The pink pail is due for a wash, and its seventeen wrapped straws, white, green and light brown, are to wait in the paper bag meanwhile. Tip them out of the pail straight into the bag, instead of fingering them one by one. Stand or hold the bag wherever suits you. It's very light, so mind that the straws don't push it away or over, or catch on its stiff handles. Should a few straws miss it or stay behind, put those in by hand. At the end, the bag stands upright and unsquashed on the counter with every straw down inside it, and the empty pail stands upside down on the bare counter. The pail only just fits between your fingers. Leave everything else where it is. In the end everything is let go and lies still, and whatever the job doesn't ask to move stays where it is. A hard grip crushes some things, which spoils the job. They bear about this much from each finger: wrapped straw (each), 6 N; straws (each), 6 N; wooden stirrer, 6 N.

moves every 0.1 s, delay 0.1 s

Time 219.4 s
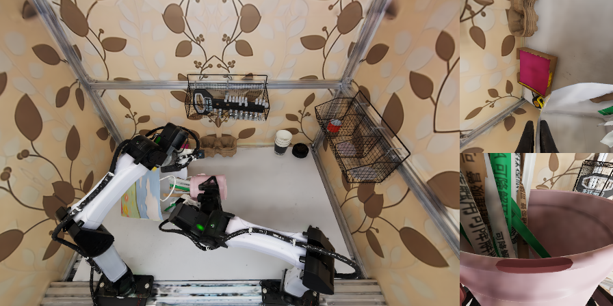C548 R484656350512527596491404528090 L444646379492576564509565425005

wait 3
L501502500
R497496500500499498500 L497500500500498499500
R495492501501499495500 L493498500500496497500
R491481502502498487500 L484494498500491493500
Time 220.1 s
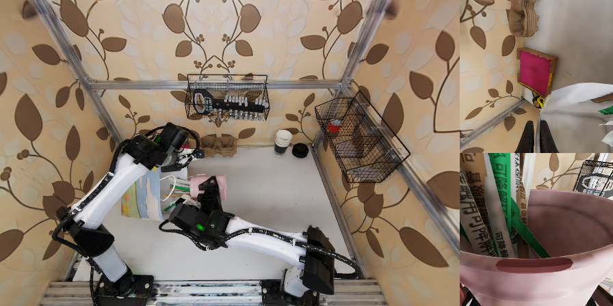C548 R484656350512527596490405528090 L444646380491576565510565425005

R486470503504497480500 L476489496501487489500
R483459503504496475500 L474486494500486483500
R484454501504496472500 L474483490500486479500
R486451500503495470500 L481482488500489473500
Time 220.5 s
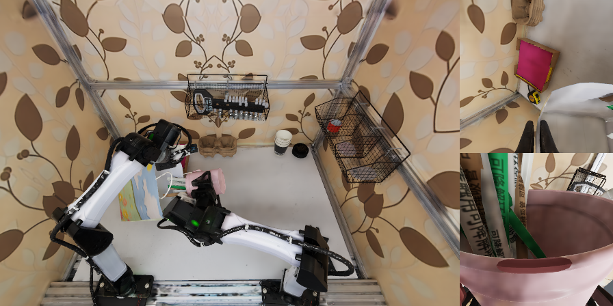C548 R481648352514522596474407525090 L436645381489577563524563426005

R488450499501495468500 L490484488500492470500
R491452499500495467500 L500489488500495467500
R491453499499495467500 L508495491499496466500
R492461498499495468500 L514500494499498466500
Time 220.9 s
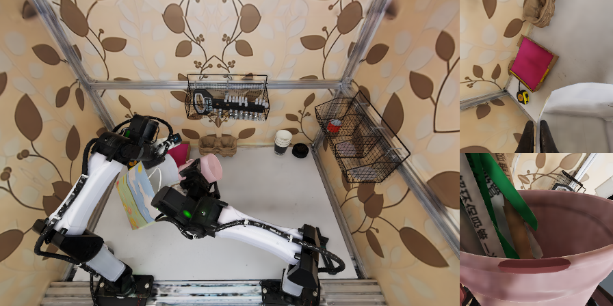C548 R478632353515516598450416522090 L429642379501579562548554431005

R491466499498496469500 L517501498499499465500
R490475500498496474500 L519506501499501464500
R488480502498496479500 L520506504500502462500
R487487503498497484500 L525508507500505461500
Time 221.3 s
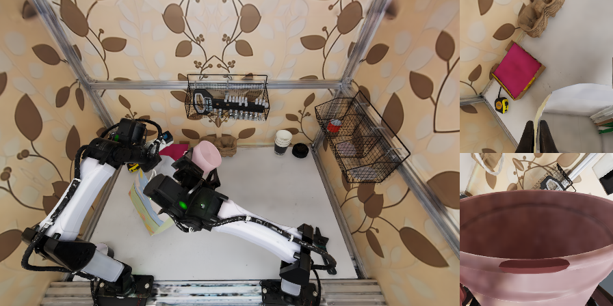C548 R476620353516512598432430520090 L426646378516579560564538433004

R485487504498497489500 L537517513498509457500
R485490505498498493500 L543522515496511460500
R486495505498498494500 L538522509495512465500
R489499503498498494500 L531512503496510474500
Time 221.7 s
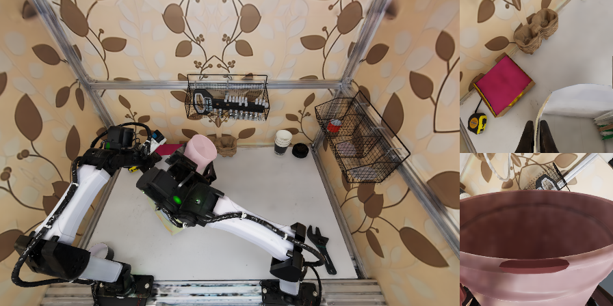C548 R473615355516511598427435519090 L429652382540570559571516432005

R491501502498498495500 L522503502499508480500
R493502502498498496500 L518495501501506485500
R494501501498498497500 L514494500502505489500
R495502501498498497500 L512494498501504492500
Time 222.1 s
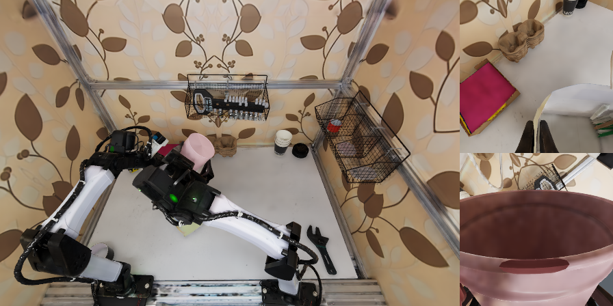C548 R471614355516511598425437520090 L433656383552565555570504428004

R495502501498498498500 L510496497500504493500
R495503501498498498500 L509497497500503493500
R495502501 L509497497500503494500
R495503501 L507498497500503495500
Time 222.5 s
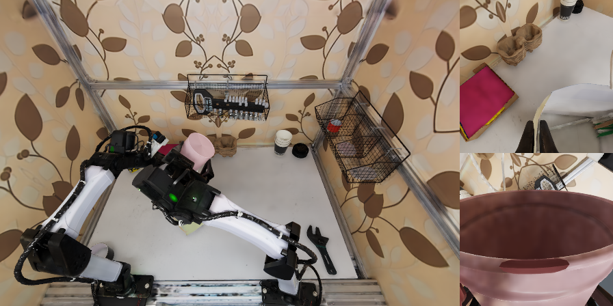C548 R471614355516511598424438520090 L434656383555563554569503427004

R496503501 L505496497500502496500
R497502500 L503497498
R497501500 L501498498
hold
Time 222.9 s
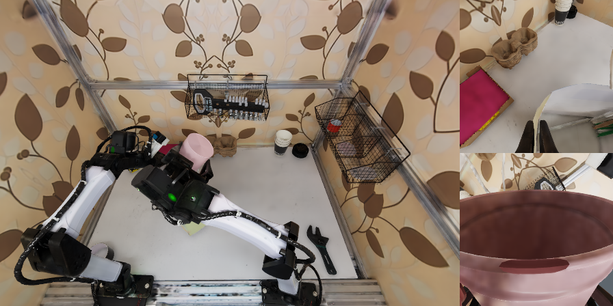C548 R471614355515512598423439520090 L436655383559561553567499426004

L499498499
L499498499
L499498499
L499498499
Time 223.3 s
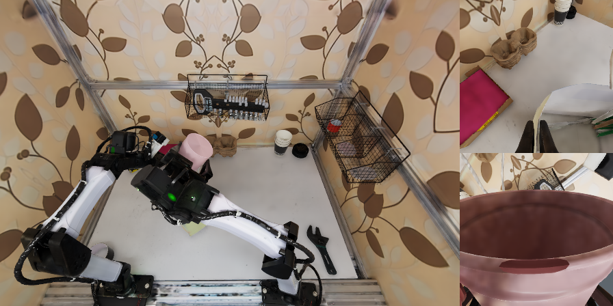C548 R470615355515513598423439519090 L436655383559561553567499426004

L499498499
hold
hold
hold
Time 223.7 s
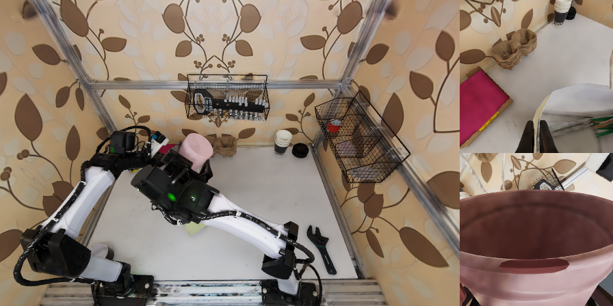C548 R470615355515513598423439519090 L436655383559561553567499426004

hold
hold
R508498499 L499502500
R517497499499501500500 L499502500
R539498499497502499500 L499504500
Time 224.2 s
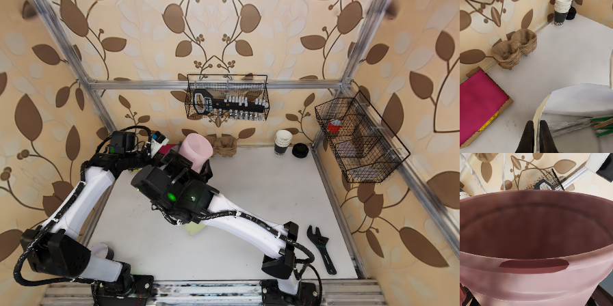C548 R470615356515513598422440520090 L436655383559561553567499426004

R561496499495504499500 L500507500
R578502503493507498500 L500508501
R582509506492510498500 L500506502
R574528511489513495500 L500504503
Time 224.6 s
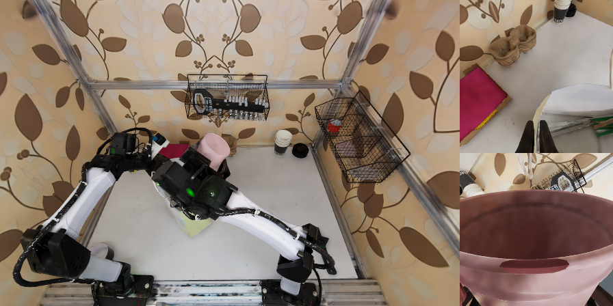C548 R487615357521517596422444527090 L436657382559562552567498426004

R563544515487515493500 L500503503501500500500
R554556518486516492500 L500503502
R552560518486517492500 L500503502
R552558517487518493500 L500504502
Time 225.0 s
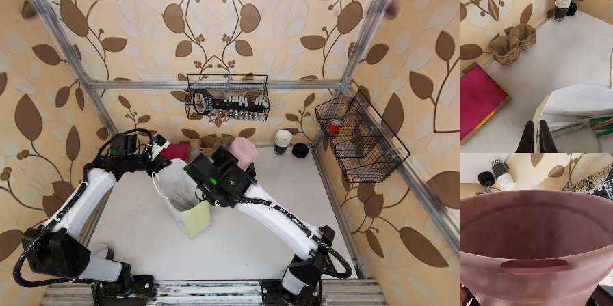C548 R510631365542528586425458550090 L436659382559562552567498426004

R551555516488519494500 L500503502
R548558516488520493500 L500501502
R544564517487520492500 L501502502
R541570516487519491500 L501503503
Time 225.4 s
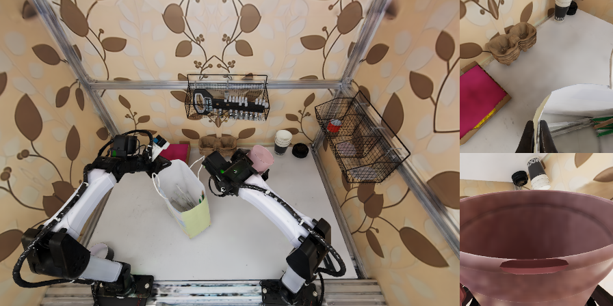C548 R524645370559534573434468568090 L436660382559562552568498426004

R540570514487518492500 L501503503
R538569512489517492500 L501503502
R535568512490517493500 L501503502
R530568510491515492500 L501503502
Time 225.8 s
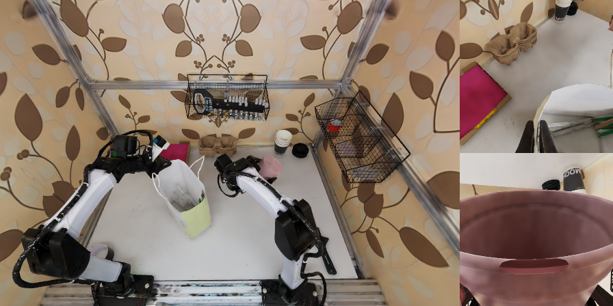C548 R538670378577537552449485585090 L436660382559562552568498426004

R526568509492513492500 L501503502
R520562505493510492500 L501503501
R516555503495508493500 L501502501
R511542501497506493500 L501502501
